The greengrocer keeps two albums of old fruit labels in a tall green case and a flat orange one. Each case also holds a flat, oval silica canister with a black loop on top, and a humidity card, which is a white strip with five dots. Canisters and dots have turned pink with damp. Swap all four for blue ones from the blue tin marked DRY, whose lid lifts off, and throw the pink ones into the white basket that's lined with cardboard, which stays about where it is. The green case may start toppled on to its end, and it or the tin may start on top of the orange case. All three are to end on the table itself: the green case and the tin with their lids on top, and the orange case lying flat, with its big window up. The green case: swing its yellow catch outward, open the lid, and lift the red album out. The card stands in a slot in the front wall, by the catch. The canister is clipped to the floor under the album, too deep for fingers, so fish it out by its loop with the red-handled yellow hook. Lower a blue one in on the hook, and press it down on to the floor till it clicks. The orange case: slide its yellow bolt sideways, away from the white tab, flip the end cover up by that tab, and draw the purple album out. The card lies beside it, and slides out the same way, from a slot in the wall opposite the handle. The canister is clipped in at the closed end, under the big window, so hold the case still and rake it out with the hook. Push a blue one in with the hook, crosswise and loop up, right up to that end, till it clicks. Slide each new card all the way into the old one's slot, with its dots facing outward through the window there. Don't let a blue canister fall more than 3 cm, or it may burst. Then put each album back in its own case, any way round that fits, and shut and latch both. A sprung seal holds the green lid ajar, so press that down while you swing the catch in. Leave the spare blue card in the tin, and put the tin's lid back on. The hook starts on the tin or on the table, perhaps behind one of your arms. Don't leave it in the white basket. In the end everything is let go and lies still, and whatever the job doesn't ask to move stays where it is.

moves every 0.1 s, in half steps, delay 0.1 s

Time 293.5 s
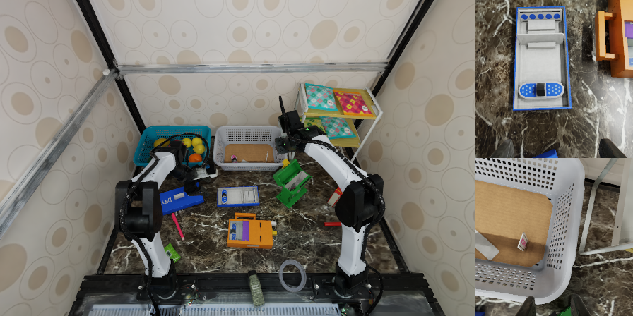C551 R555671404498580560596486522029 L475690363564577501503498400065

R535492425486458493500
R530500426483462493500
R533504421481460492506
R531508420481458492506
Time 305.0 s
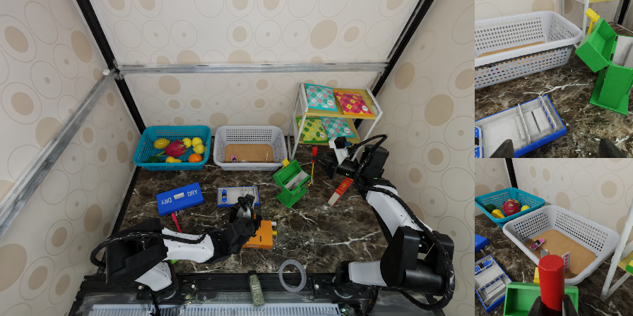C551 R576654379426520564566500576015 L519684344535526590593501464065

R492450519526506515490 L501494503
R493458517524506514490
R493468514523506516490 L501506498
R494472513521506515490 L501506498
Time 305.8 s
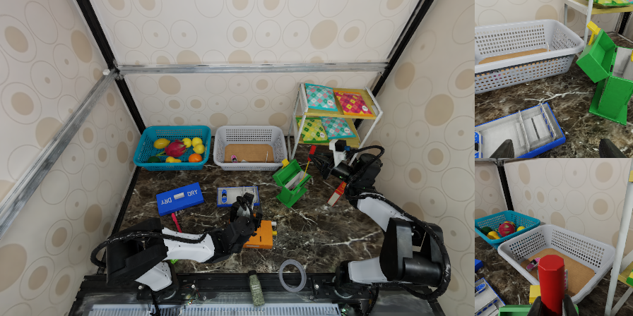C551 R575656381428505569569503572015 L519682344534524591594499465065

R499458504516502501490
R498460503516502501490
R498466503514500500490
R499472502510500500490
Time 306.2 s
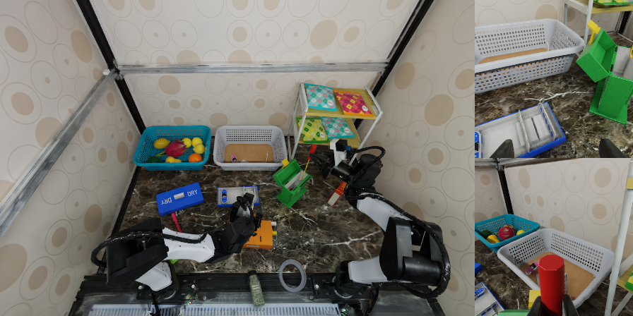C551 R574654382428502569569502572015 L519682344534524591594499465065

R499478502508500498490
R499484502
R499484502
R501486503
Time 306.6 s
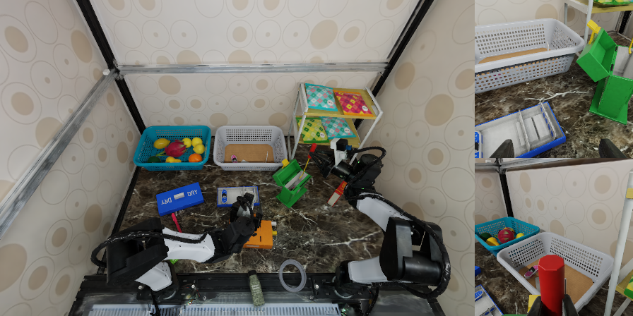C551 R574652382428501569569500572015 L519682344534524591594500465065

R502488501
R500494500
hold
hold
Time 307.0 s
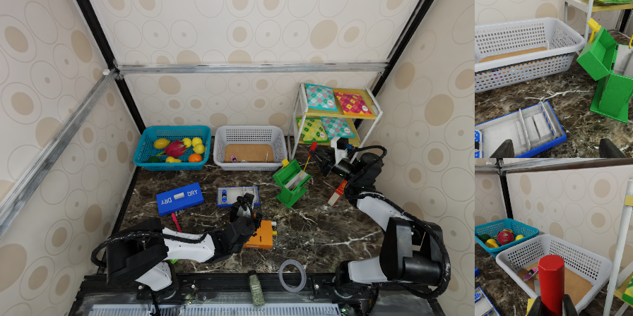C551 R574651382428500569569499572015 L519683344534525591594500465065

hold
R500520500500504500490
R497540501500506500490
R497566501
R498594499
R502610504494504501490
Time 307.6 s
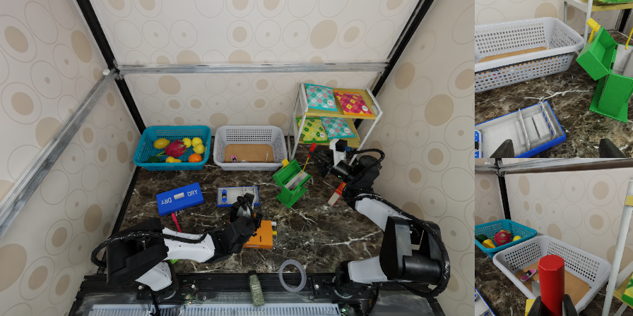C551 R574653382429498570570497571015 L519683344534525591594500465065

R502608501
R501596498
R501586496
R500566493
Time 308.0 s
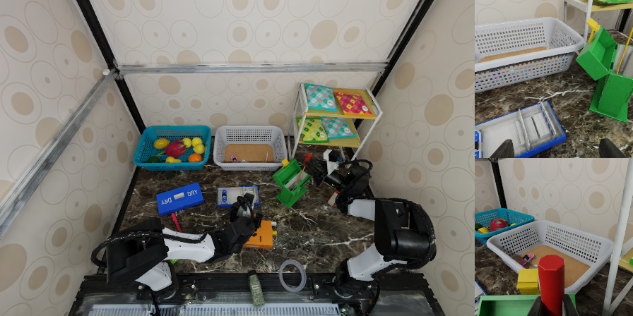C551 R574669383430501571571500570015 L519683344534525591594500465065

R498548492
R500528490
R500520490
R500524490
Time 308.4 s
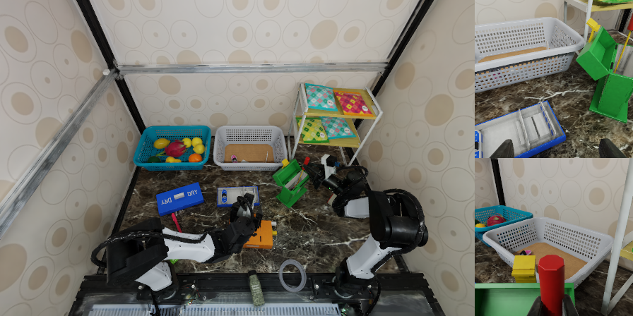C551 R574673383430498572572497570015 L519683344534525591594500465065

R500530490492500502490
R500534490491500503490
R500530493491500503490
R491518489493500503490
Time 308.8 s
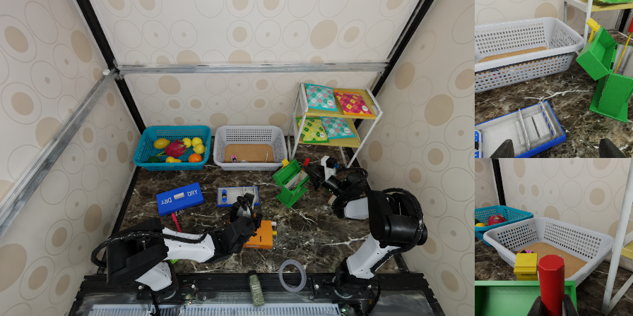C551 R574675382430499572572497570015 L519683344534525591594500465065

R481504482
R474496475
R472494471
R480494479
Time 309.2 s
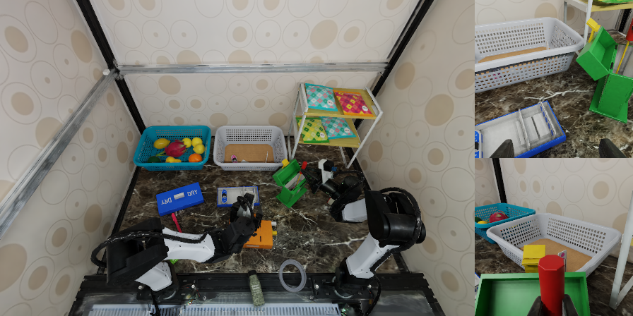C551 R571678380430499572572499570015 L519683344534525591594500465065

R491494489
R499494497
R499494497
R499480497
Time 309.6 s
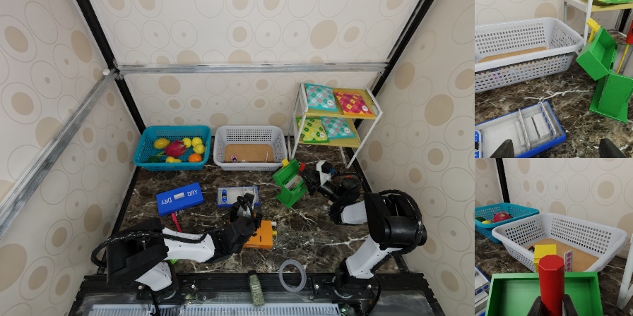C551 R569678378430499571571499570015 L519683344534525591594500465065

R499464497
R499452497
R500448500
R499430502
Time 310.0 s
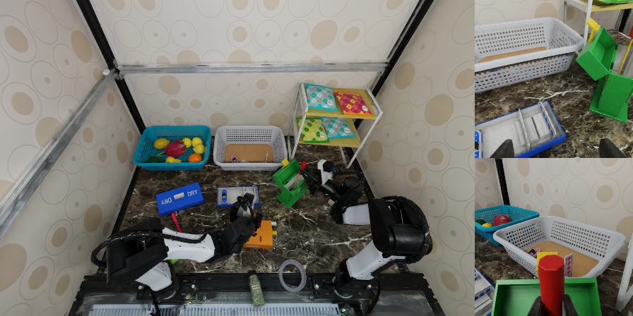C551 R569674377430499572572499570015 L519683344534525591594500465065

R498408506
R498390506
R498388506
R499400504494498498490
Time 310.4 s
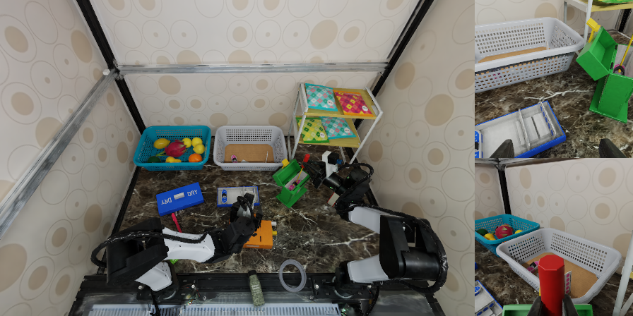C551 R569659377430497572572497570015 L519683344534525591594500465065

R498408503490500500490
R499440502491500499490
R498470499491500499490
R498492499493498500490
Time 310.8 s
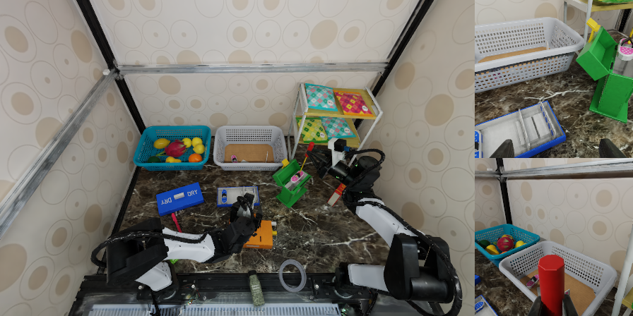C551 R569646378430497572572497570015 L519683344534525591594500465065

R499494502
R499484502
R499482502
R499480502
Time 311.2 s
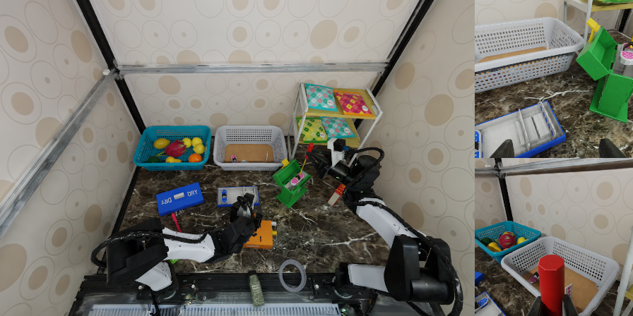C551 R569647378430500572572501570015 L519683344534525591594500465065

R500482500
R500490500
R499496497
R499496497
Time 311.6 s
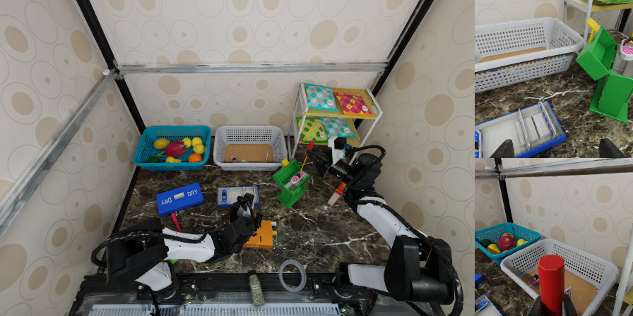C551 R569646378430500572572500570015 L519683344534525591594500465065

R499496497
R499496497
R499496497
R498496499
R498496499
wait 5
R487456515498508499490
R472416529496512499490
R455388551496522499490
R451396564493530500490
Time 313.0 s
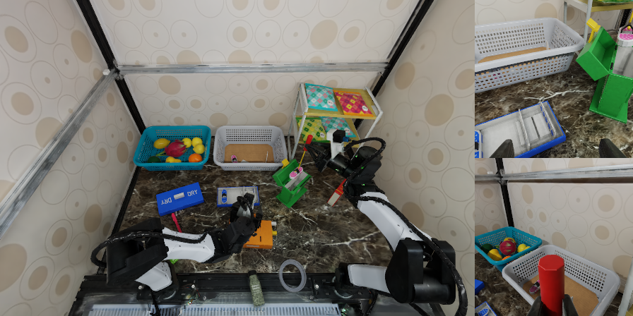C551 R565635380430498572572498570015 L519682344534525591594500465065

R455458579486536500490
R464516594477538498490
R469554605472540498490
R486556580477532498490
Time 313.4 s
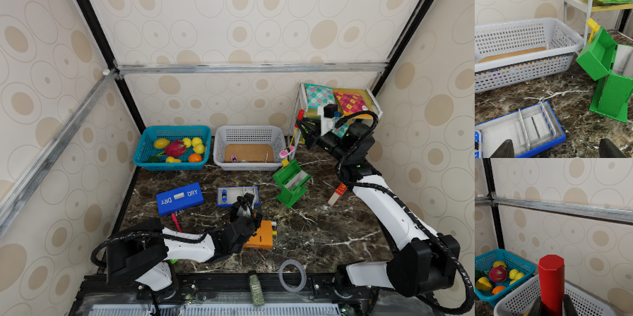C551 R554619389438495578578497562015 L519682344534525591594500465065

R483542571487530498490
R477530569496528499490
R463528581498528499490
R470528564499522502490
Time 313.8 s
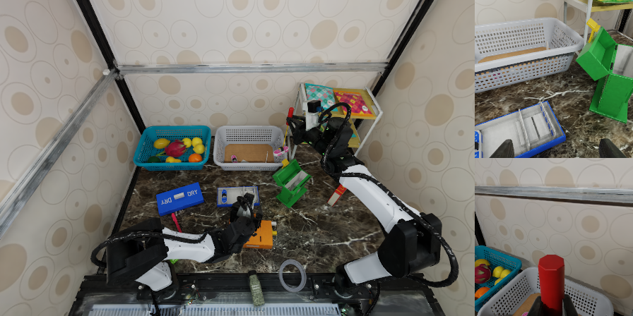C551 R549625399447503585585500553015 L519682344534525591594500465065

R474530562502522501490
R474524565505524503490
R463518574509524504490
R469516556509518504490
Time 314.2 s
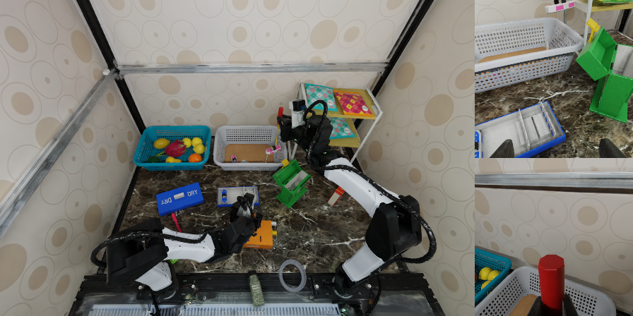C551 R542631408455507589589500545015 L519682344534525591594500465065

R470526554507518505490
R472524558507522505490
R461524570511524505490
R468522553508518506490
